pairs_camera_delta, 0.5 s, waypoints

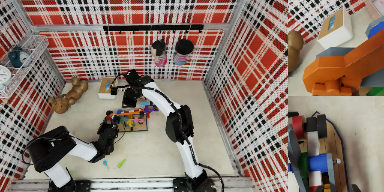R -114 47 873, -55 47 69, 6 -80 60, 29. L -207 143 887, -17 -61 78, 83 35 45, 40. Camera 879, -1 -64 -77

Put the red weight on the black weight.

R: position x=+0 y=+1 z=+0 rotation rx=-0.1 ry=+0.2 rz=-0.1 grip=+1 | L: position x=+0 y=-4 z=+2 rotation rx=+0.0 ry=-0.4 rz=-0.6 grip=-40
